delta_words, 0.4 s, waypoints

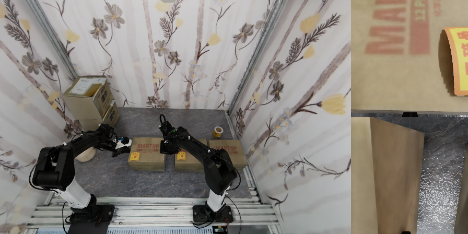R -32 768 402, -27 96 11, 96 27 2, 0. L -249 780 410, 79 61 2, 1 2 -100, 0. Camera 883, 2 75 67, 100 -3 0

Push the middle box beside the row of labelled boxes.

R left 28 down 11 away 8 tipaway 3 ccw 3 tipleft 7 L right 19 down 14 near 5 tipnear 1 cw 3 tipright 7
